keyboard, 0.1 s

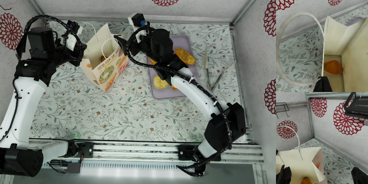R -39 559 416, -72 15 67, 69 6 73, 92. L -212 599 372, 42 60 68, 84 2 -54, 2. Camera 874, 1 96 29, 100 -1 0

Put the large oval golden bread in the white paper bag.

R> d9 f2 w2 k1 e1 l1 L> x2
